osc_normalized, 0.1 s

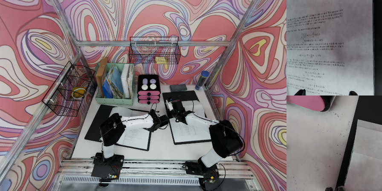R 371 -101 75, 60 29 -74, 43 -90 -1, 1. L 239 79 77, 42 33 -85, -14 -90 -42, 43. Camera -143 38 891, 63 8 -77, 9 -100 -2

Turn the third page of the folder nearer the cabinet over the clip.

[0.029, -0.077, 0.006, -0.006, 0.004, -0.038, 0.97, -0.013, -0.082, -0.016, 0.039, -0.008, 0.002, 0.08]
